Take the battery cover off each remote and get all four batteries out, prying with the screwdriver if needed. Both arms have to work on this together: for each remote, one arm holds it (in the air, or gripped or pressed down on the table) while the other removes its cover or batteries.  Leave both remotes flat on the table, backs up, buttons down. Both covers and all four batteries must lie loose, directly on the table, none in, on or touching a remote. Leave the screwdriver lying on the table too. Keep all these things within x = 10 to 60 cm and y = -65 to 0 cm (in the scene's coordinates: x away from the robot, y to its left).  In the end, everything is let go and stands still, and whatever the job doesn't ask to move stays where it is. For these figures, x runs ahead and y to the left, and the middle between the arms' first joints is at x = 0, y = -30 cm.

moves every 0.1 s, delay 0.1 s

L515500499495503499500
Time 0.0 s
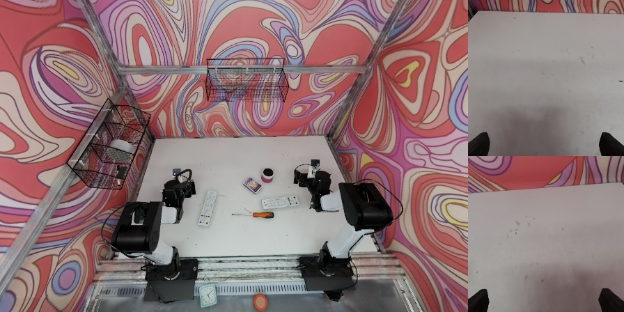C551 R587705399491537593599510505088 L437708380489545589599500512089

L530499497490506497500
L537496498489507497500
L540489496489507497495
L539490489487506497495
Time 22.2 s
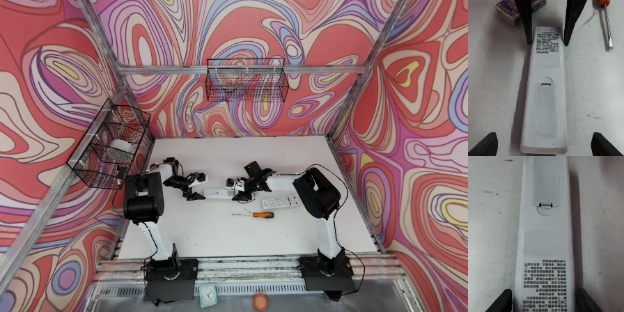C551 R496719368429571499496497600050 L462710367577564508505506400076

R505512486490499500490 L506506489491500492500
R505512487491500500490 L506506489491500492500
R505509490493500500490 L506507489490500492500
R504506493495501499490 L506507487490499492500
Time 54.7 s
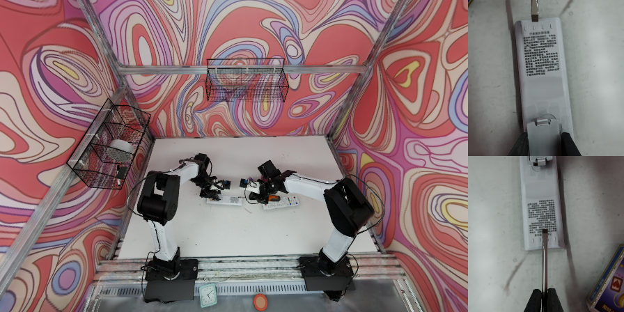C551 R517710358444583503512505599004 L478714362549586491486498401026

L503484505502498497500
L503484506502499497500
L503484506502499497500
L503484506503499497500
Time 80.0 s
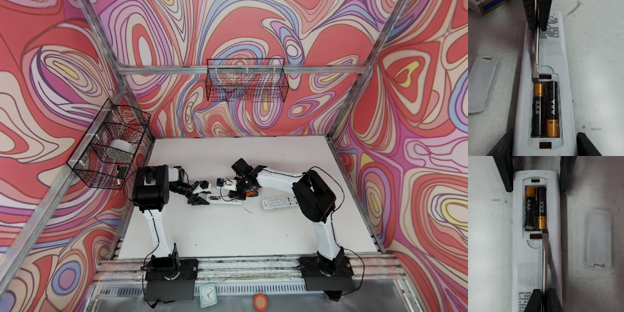C551 R493715363448585498504505600004 L467722363582558496498497400050

R505522490495500494497 L505501497
R505522490496500494497 L505501497
R505522490496500494497 L505501497
R505522490496500494497 L505501497
R505522490496500494497 L505501497
R499518490496499496497 L505501497
R494515490497498499497 L505501497
R488511490498497501497 L505501497
R483507490499496503497 L505501497
R482506490500496509497 L505501497
R481505490501496515497 L505501497
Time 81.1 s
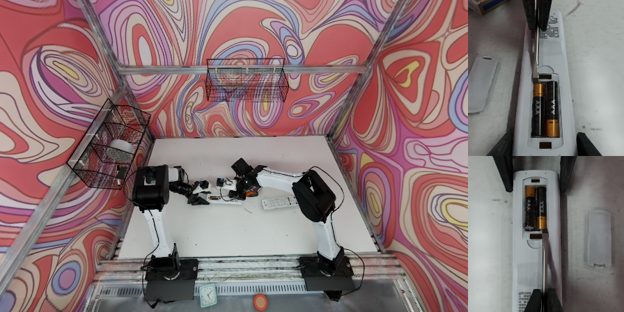C551 R493715363447585498504505600004 L467722363582558496498497400050

R481504491501495516497 L505501497
R479501491501495515497 L506501497
R478499491500495513497 L506501497
R478497491501495513497 L506501497
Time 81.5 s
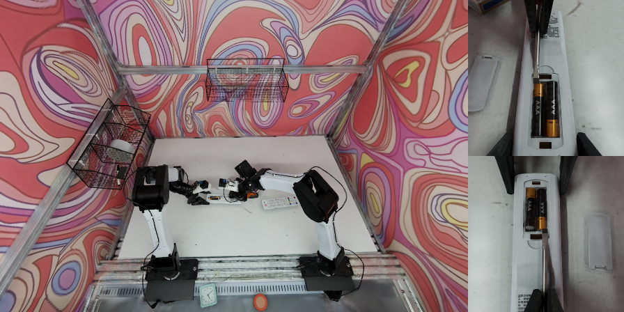C551 R493716363440580499503504600004 L466722363582558497498497400050

R478496491501495514497 L506501497
R478494491502495515497 L506501497
R479494491502495514497 L506501497
R480493491501496513497 L506501497
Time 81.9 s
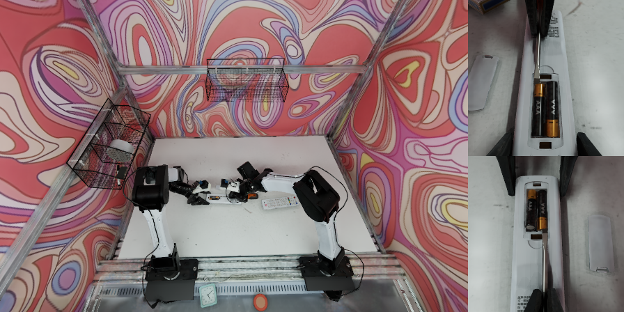C551 R493717363435576499503504600004 L466722363581558497498497400050

R480493490501496512497 L507501497
R481493490500496512497 L507501497
R482493490500496511497 L507501496
R483493489500495511497 L507501496
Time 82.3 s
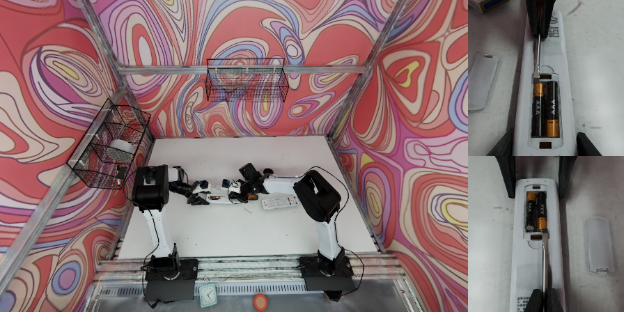C551 R493717363431573500503504600004 L466722363581558497498497400050

R483493489500495510497 L507501497
R483493489500495509497 L506501497
R483494489500495509497 L507501496
R483494489499495508497 L507501496
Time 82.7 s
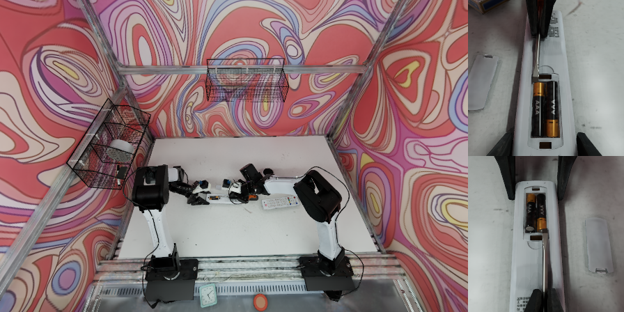C551 R493717363430571501504503600004 L466722363581558497498497400050

R482494489499495508497 L507501496
R483494489499495508497 L507501496
R483494489499494508497 L507501496
R483494489499494508497 L507501496
R483494489499495509497 L507501496
R484494489499495510497 L507501497
R484494488499495512497 L507501496
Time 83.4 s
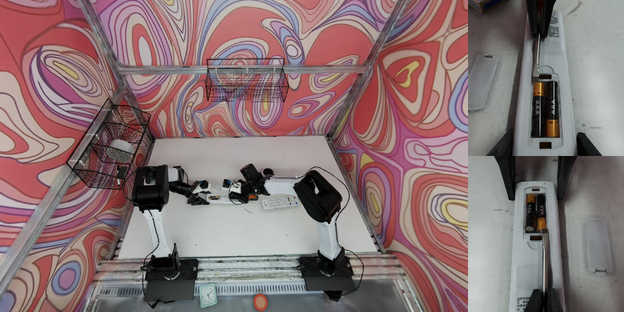C551 R493717363429571501504503600004 L466722363581558497498497400050

R485495488499495512497 L507501497
R485495488499495511497 L507501496
R485496488498495509497 L507501496
R486497488498495507497 L507501497
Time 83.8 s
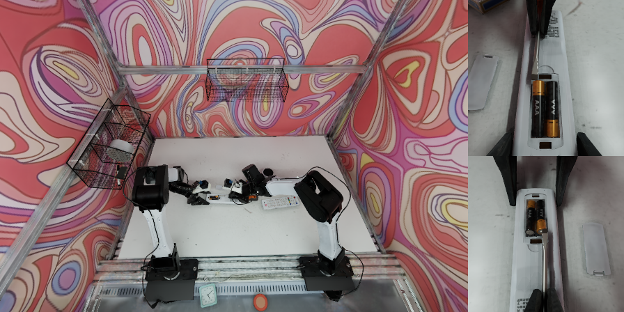C551 R492716364425566501504502600004 L466722363581558497498497400050

R486498488498495506497 L507501496
R486498488498495505497 L507501496
R487499488498495505497 L507501496
R487498488498495505497 L507501496
R487498488498495505497 L507501496
R491499490498496505497 L507501496
R494499493498497504497 L507501496
R498500495497498503497 L507501496
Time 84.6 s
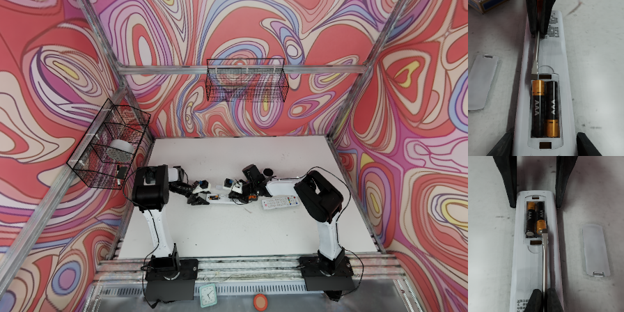C551 R492716364425566501504502600004 L466722363581558497498497400050

R502501497497499502497 L507501496
R507497496497499497497 L507501496
R513493496496499492497 L507501496
R516485494496499492497 L507501497
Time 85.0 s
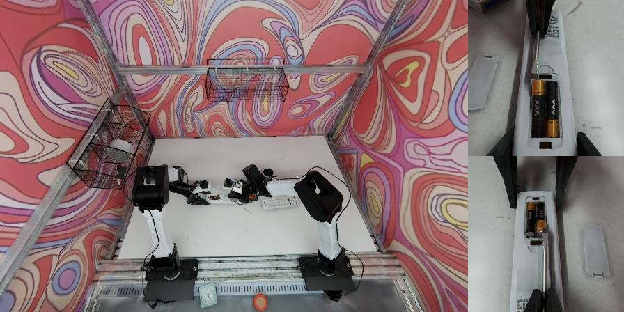C551 R493716363426567500503503600004 L466722363581558497498497400050

R518477494497499494497 L507501497
R511464512499504497497 L506501496
R503452531501508499497 L506501496
R492455544503511499497 L505501496
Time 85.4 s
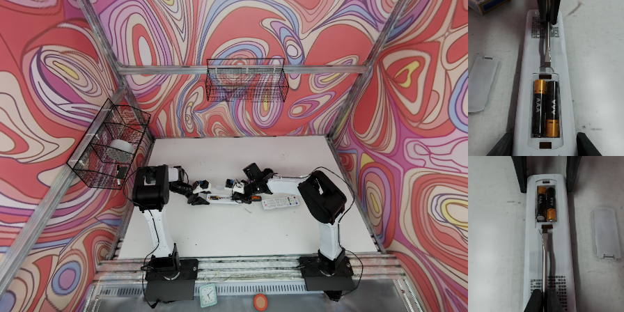C551 R496712364431572498504507600004 L467722363582558497498497400050

R486466546502513499497 L505501496
R486485542498514497497 L505501496
R493502528495512495497 L505501496
R492507527494513495497 L505501496
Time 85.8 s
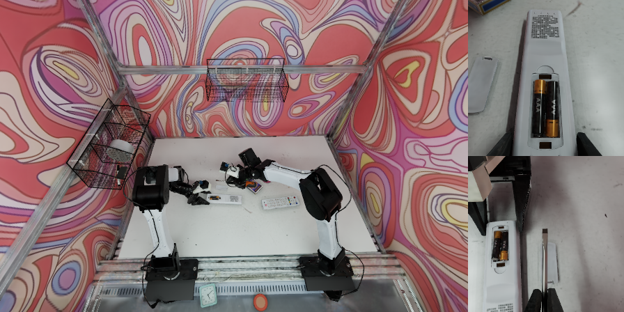C551 R489704378431571508515503599004 L467722363582558497498497400050

R489502531496514496497 L505501496
R482496540498516498497 L505501496
R487494532499513499497 L505501496
R487499530498514499497 L505501496
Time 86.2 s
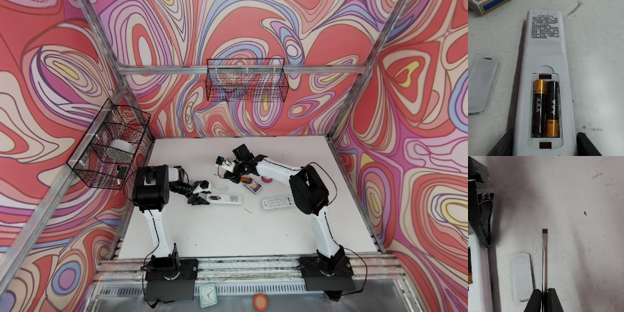C551 R484706389434574515527504596004 L467722363582558497498497400050

R485504530498515499497 L505501496
R479506537499517500497 L505501496
R485505528499514500497 L505501496
R488509524499514500497 L505501496
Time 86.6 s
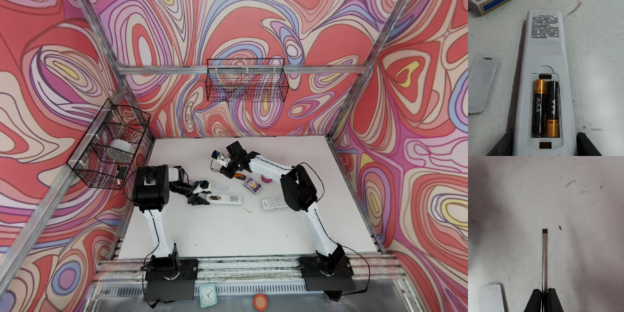C551 R478710398438575523539504592004 L467722363582558497498497400050

R491511522499514501497 L505501496
R489511523500513502497 L505501496
R489510521501512502497 L505501496
R491504518502510502497 L505501496
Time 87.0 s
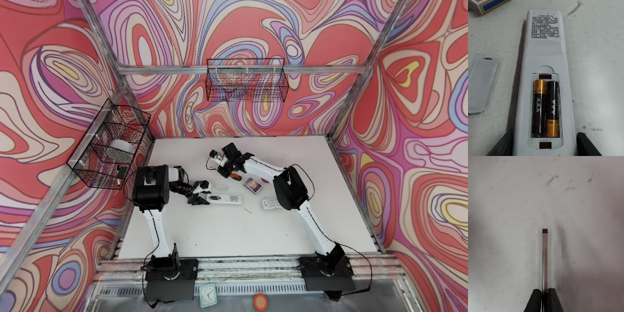C551 R475718403442577527548505587004 L467722363582558497498497400050

R492500514503507503497 L505501496
R494496510503505503497 L505501496
R495495509503503504497 L505501496
R495495508503502504497 L505501496
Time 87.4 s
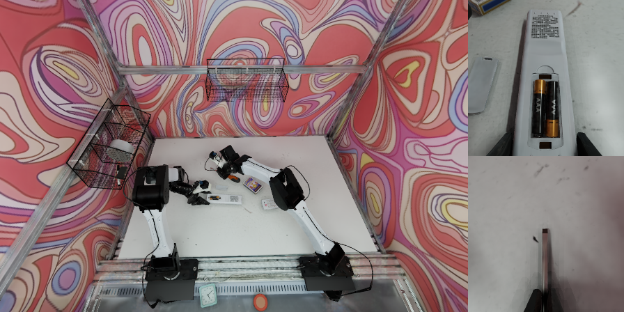C551 R475721405444577530552505585004 L467722363582558497498497400050

R495497507503502504497 L505501496
R496501506502502503497 L505501496
R497502505502502503497 L505501496
R497503505501502502497 L505501496
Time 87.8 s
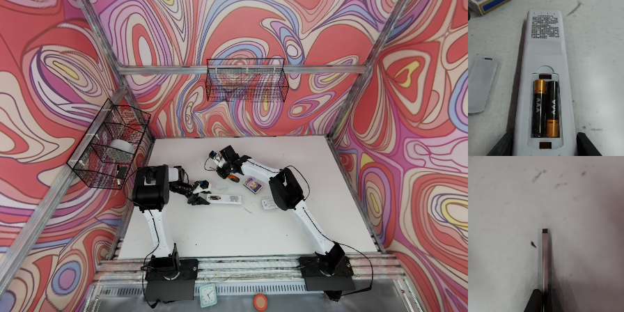C551 R474721405443576531552505585004 L467722363582558497498497400050

R498503504 L505501496
R498503504 L505501496
R499503503 L505501496
R499502503 L505501496
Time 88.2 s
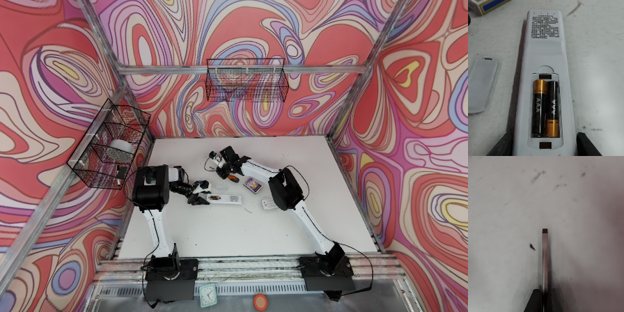C551 R473722406442575532552505585004 L467722363582558497498497400050

R500502502 L505501496
R500502502 L505501496
R500502502 L505501496
R500502502 L505501496
R500502501 L505501496
